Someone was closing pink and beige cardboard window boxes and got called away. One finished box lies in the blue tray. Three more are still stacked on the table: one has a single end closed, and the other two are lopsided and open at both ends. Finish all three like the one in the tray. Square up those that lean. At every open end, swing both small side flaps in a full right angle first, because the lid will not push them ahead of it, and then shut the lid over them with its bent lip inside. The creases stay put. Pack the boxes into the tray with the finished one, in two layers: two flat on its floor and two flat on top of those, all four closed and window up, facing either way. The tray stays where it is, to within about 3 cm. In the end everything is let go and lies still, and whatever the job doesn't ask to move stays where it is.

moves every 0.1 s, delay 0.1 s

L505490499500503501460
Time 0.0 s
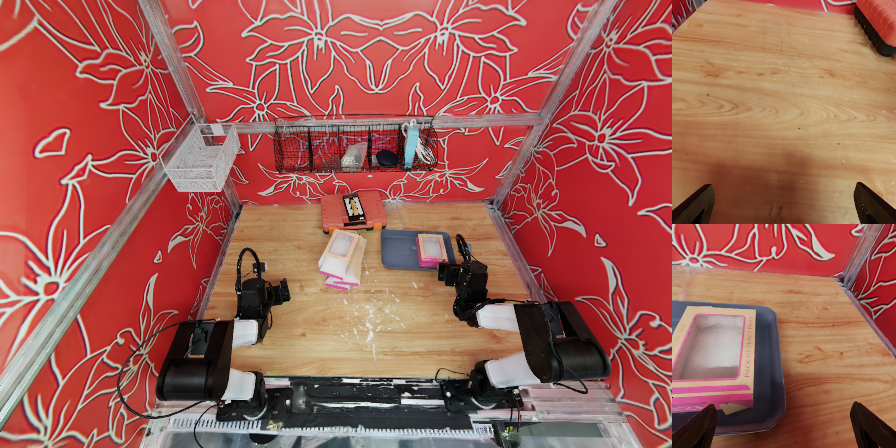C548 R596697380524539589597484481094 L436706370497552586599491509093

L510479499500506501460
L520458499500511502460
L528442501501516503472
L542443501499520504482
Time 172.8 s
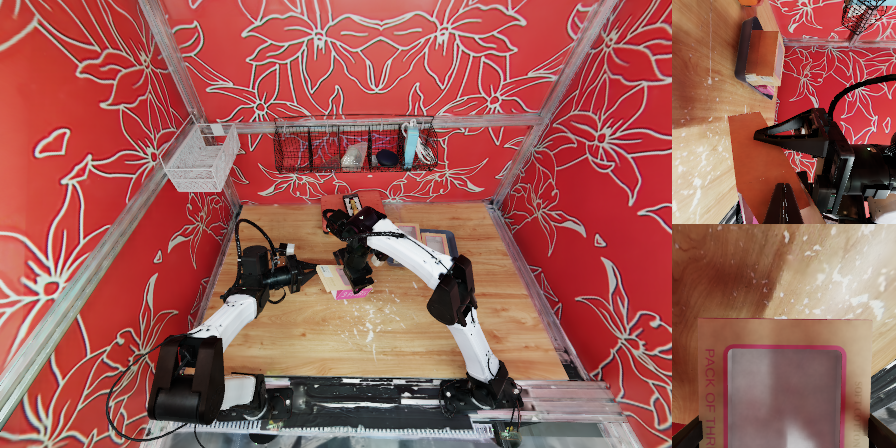C548 R502683356482598492543501410090 L482671360589523539520403512000

L507507488
L507509489
L506509490
L505510492
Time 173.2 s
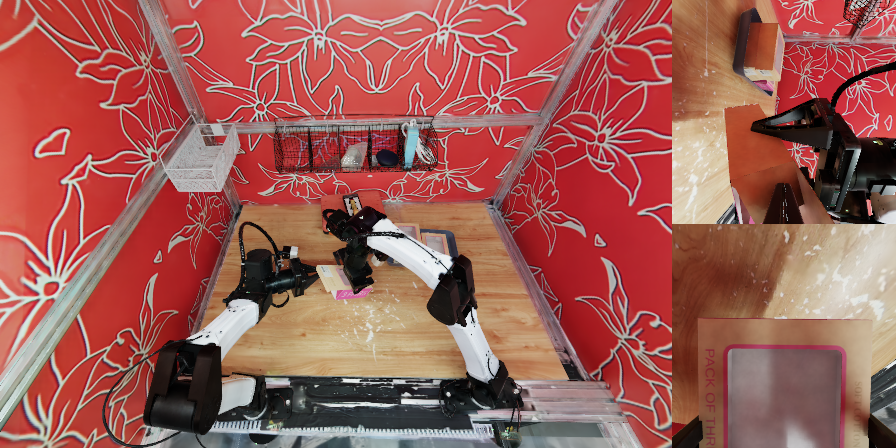C548 R502683356482598492543501410090 L485671358589523539520403512000

L505510493
L503509494
L504509495
L504510496
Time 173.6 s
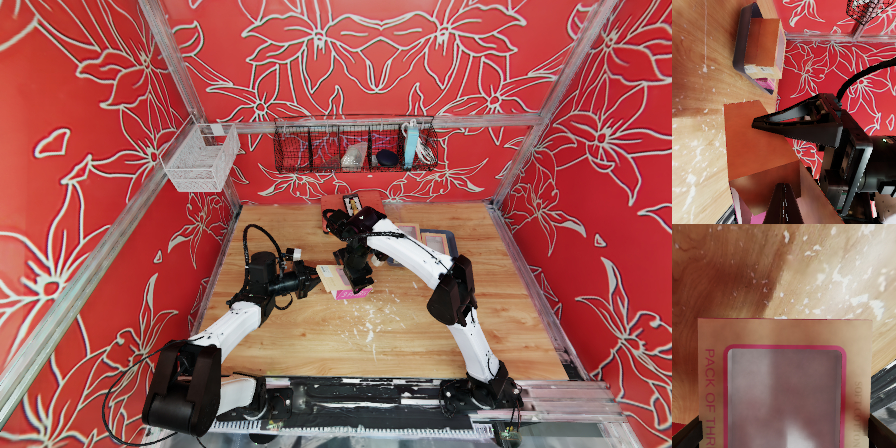C548 R502683356482598492543501410090 L487672357589523539520403512000

L504511496
L502512496
L499512497
L498513496497499501500
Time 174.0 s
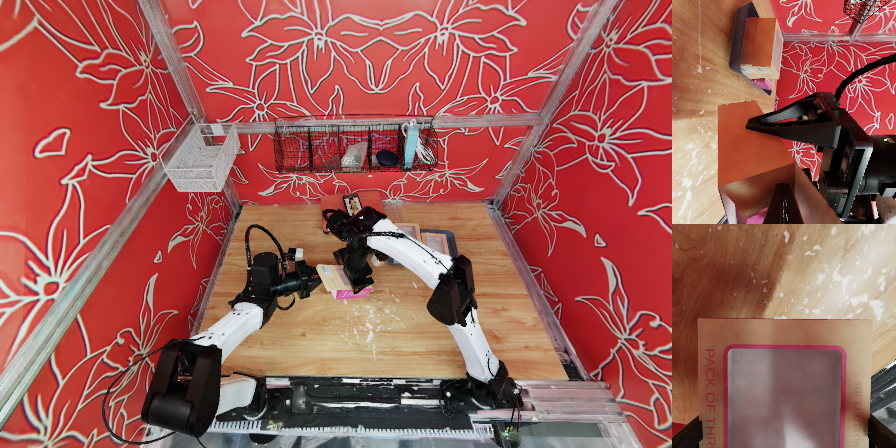C548 R502683356482598492543501410090 L489672357589522540519402510000

L498513496497499501500
L498513496497499501500
L499510497
L499505498
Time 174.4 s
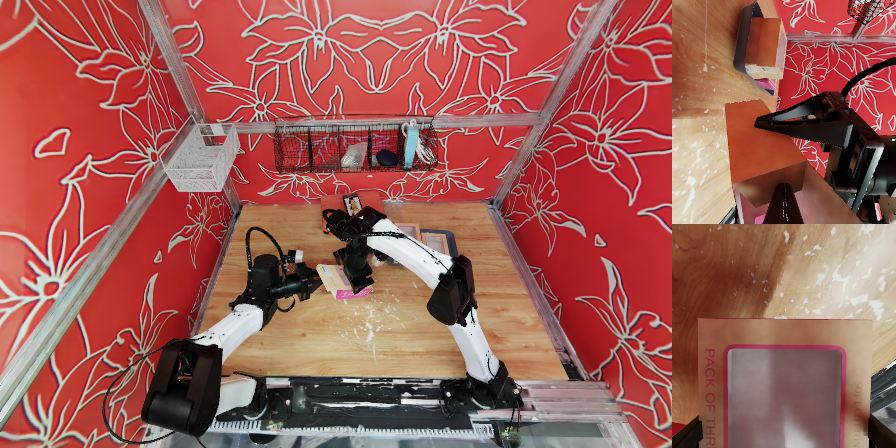C548 R502683356482598492543501410090 L489674356589523540520403512000

L500502499
hold
hold
hold
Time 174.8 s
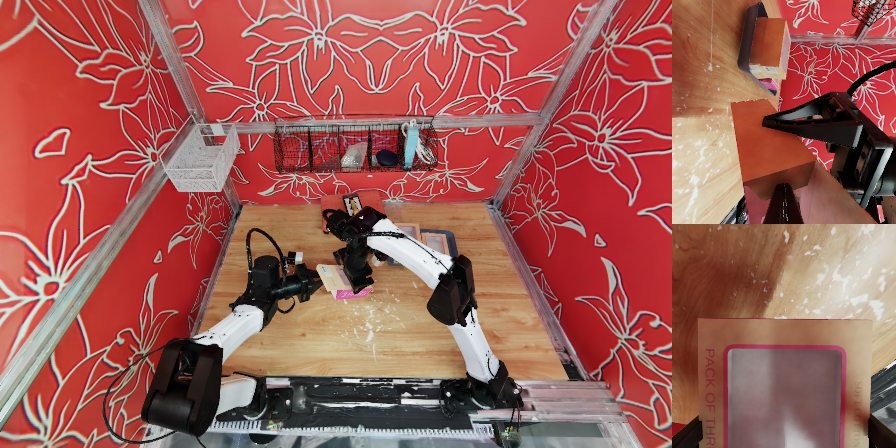C548 R502683356482598492543501410090 L488675356588524540520403513000

hold
L489494491499501503500
L479489482497501507500
L473484474497501509500
L475472471495502514500
L481470468490504519500
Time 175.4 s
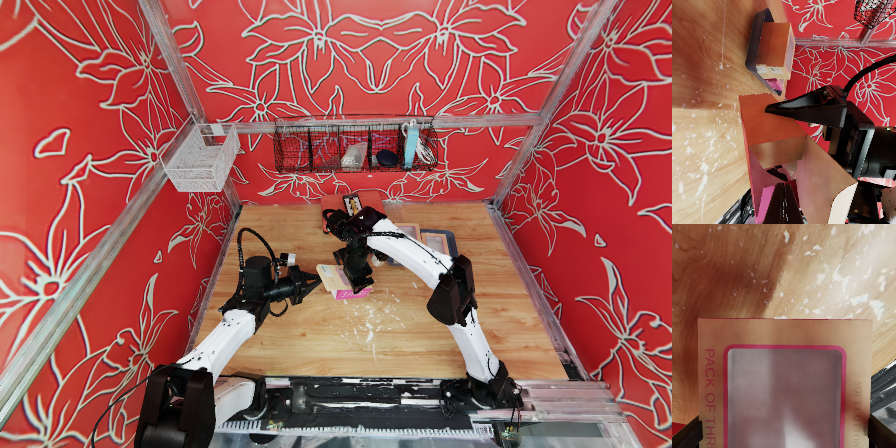C548 R502683356482598492543501410090 L482670351585530542527405514000

L499468478486504523500
L511473488483502525500
L523498495484501520500
L524519502486499515500
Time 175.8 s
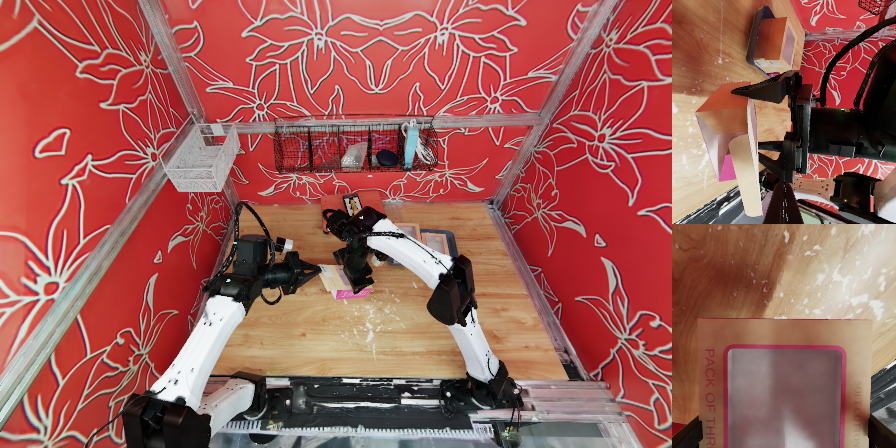C548 R502683356482598492543501410090 L485655350581545537543411516000

L507539499489497510500
L495538499494496506500
L488533498497496503500
L489519500500497501500
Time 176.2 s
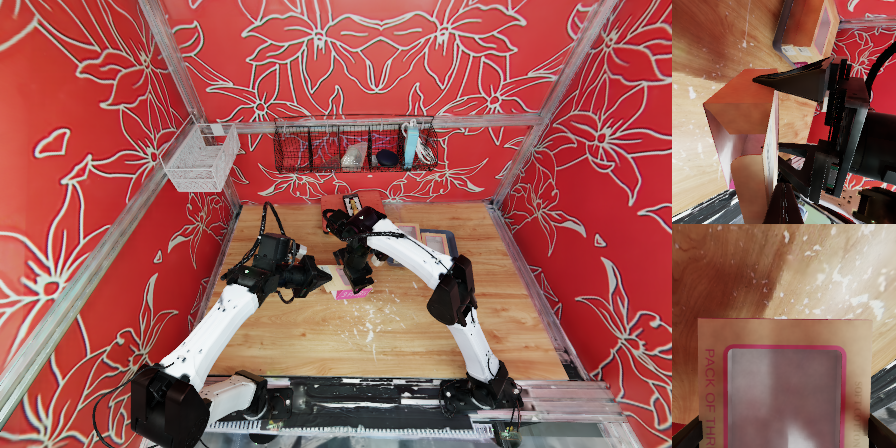C548 R502683356482598492543501410090 L489667348576558530552419526000

L494509503503498500500
L499505504505499499500
L500507503504499499500
L501507503503500499500
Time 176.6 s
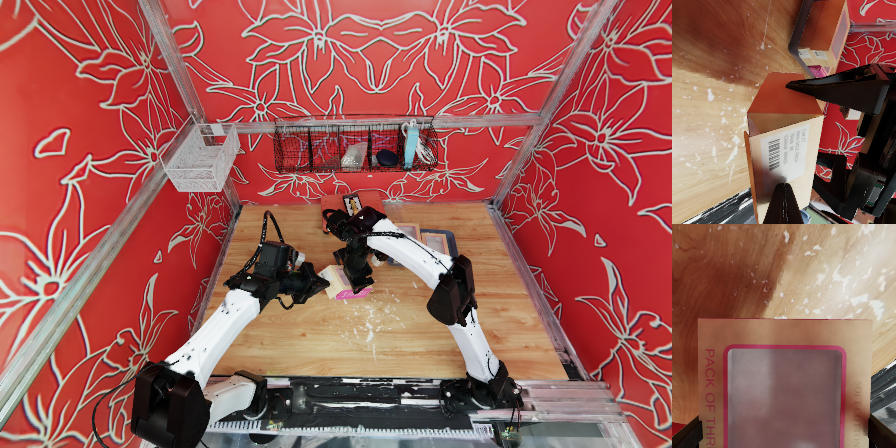C548 R502683356482598492543501410090 L488674348575559531552419528000

L501504503
L502503504
L504504503
L505506503
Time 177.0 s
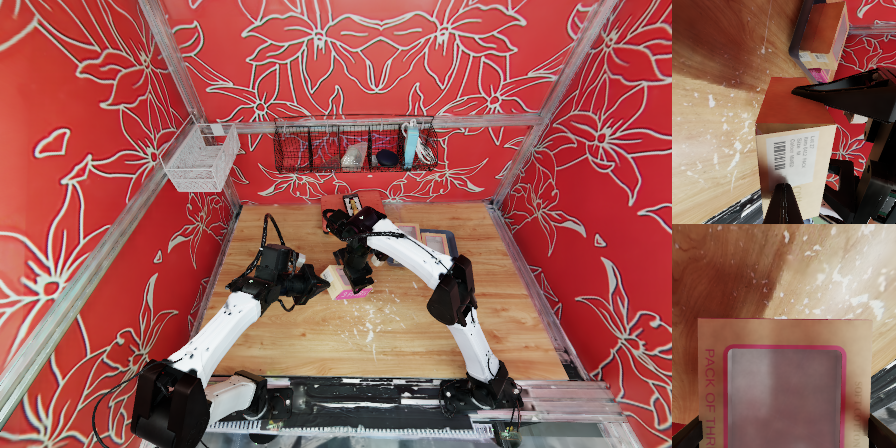C548 R502683356482598492543501410090 L488675349575558532552418526000

L505506503
L503505502
L501502502
hold
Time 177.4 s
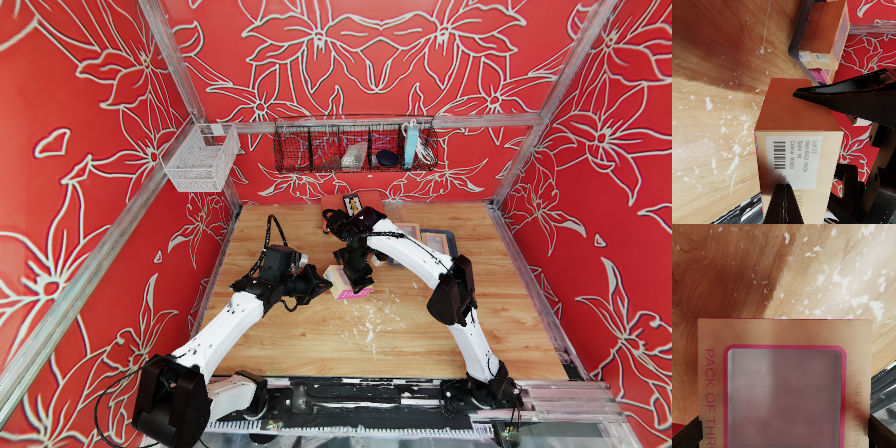C548 R502683356482598493543501410090 L490676350575557532552418525000

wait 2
L489493496
L477484491
R510496509502496501500 L462475483500500501540
R520493519506492501500 L452464477501501500540
R541482536513484501500 L447467473501504499540
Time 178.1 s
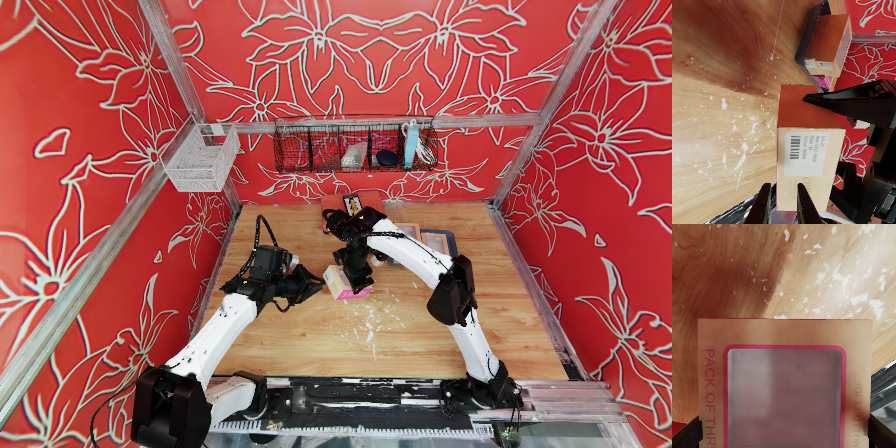C548 R502683356481598492546501411090 L479672349572558537551419528038

R560471550518478501500 L445479470499507499540
R574464556523473499500 L444492467497509498540
R579463555525469497500 L447496464497510497526
R581473550525466492500 L471494468498511496511
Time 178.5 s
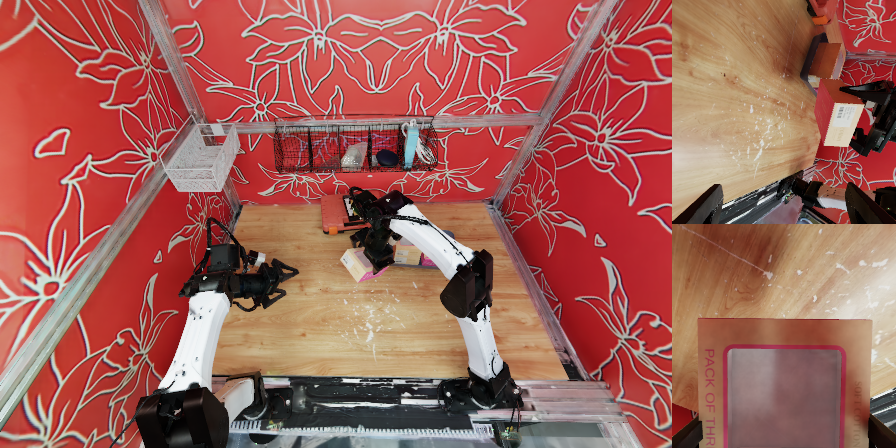C548 R519676371478598503557515419090 L459668347570560540552420530085

R581483547524465488500 L496490473500512495500
R584495548522465484500 L512487479502511495500
R586499551522466482500 L511486487502507495500
R590507552522466480500 L508486491502504495500
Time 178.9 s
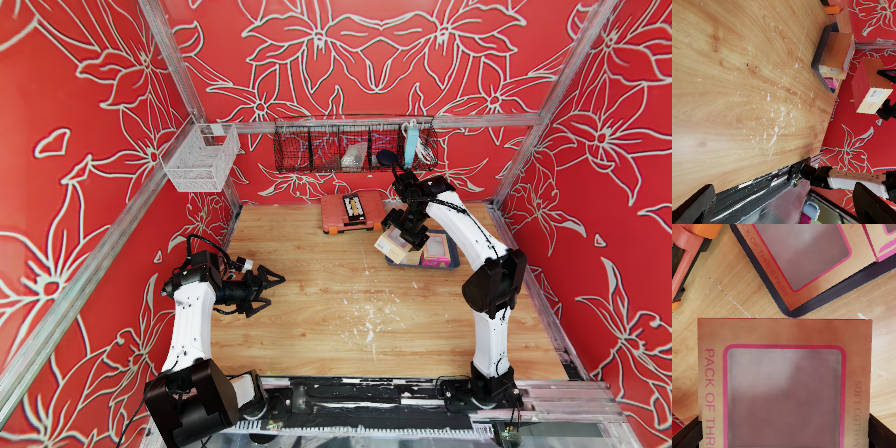C548 R548671387484597518580523445090 L453670341572561533554421529092

R593512550522466478500 L507486493502503495500
R589522545520466476500 L506489495501502496500
R584528544520466474500 L504493496500501497500
R554518534516474479500 L502496497
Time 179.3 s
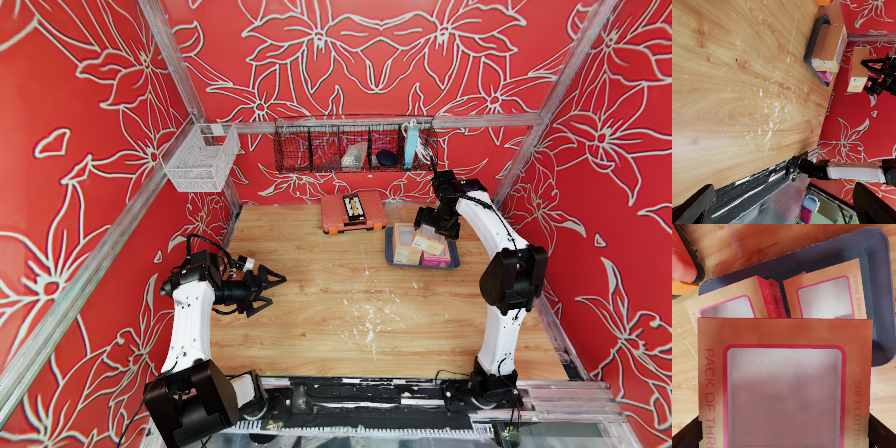C548 R574680397493596525594515468090 L454667340575558533552418525092

R528503526514482486500 L501498498
R508489520512489492500
R504489514509494495500
R504491508506497496500
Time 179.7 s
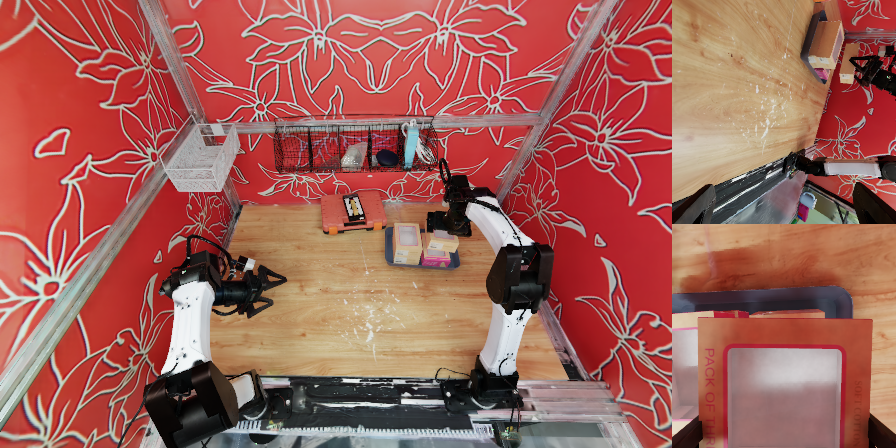C548 R584685403499594533599506485090 L455666339576557532551418525092

R504492506505498496500
R503493504504499497500
R502494502503500498500
R501497501
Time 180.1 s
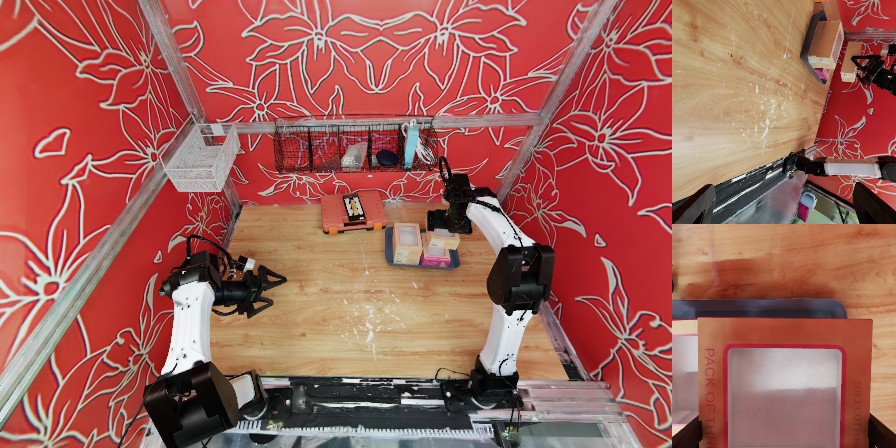C548 R585683404501593537599503488090 L455666339576557532551418525092

hold
hold
R499502499
R499502499
hold
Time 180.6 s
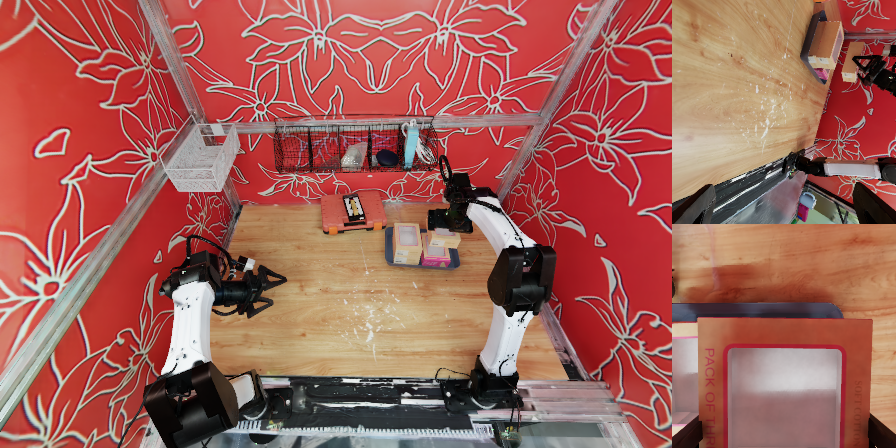C548 R585682404502593538599503488090 L455666339576557532551418525092

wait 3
R501511501500499500500
R501522502500497499500
R501528502
R501525504
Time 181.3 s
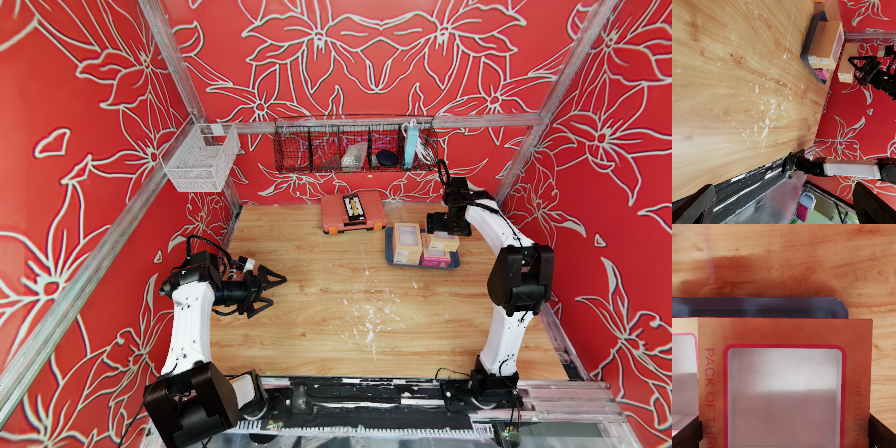C548 R585689403502594535599502489090 L455666339576557532551418526092

R501514507503498500500
R501510508503499500500
R501510507
R501512505
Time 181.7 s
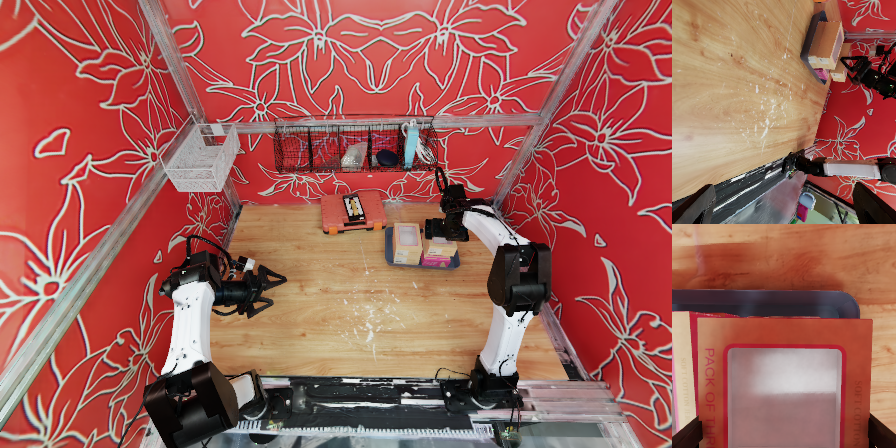C548 R584693404502593537599502490090 L455666339576557532551418526092

R501513503
R501510503
R501510503
R501512503
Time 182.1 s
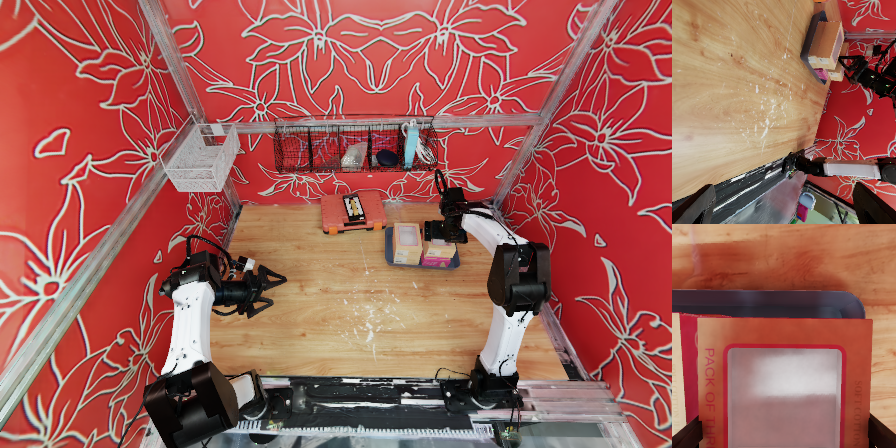C548 R584695404502593537599502490090 L455666339576557532551418526092

R501513502
R501512502
R502509502
R502507503
